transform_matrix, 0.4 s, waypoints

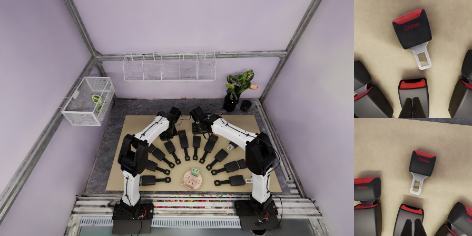R 414 -57 107, 47 5 -88, 7 -100 -3, 6. L 378 137 82, 18 11 -98, 33 -94 -4, 0. Camera -111 69 912, 61 0 -79, -3 -100 -2
right matrix: 0.881 0.067 0.469 0.414 0.047 -0.997 0.054 -0.057 0.471 -0.026 -0.882 0.107; gripper: 0.006
left matrix: 0.927 0.331 0.179 0.378 0.316 -0.943 0.107 0.137 0.205 -0.043 -0.978 0.082; gripper: 0.000

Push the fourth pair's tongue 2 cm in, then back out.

right matrix: 0.600 0.507 0.619 0.333 0.445 -0.854 0.268 0.052 0.665 0.114 -0.738 0.110; gripper: 0.000
left matrix: 0.777 0.628 0.029 0.436 0.629 -0.775 -0.059 0.172 -0.014 0.064 -0.998 0.091; gripper: 0.079
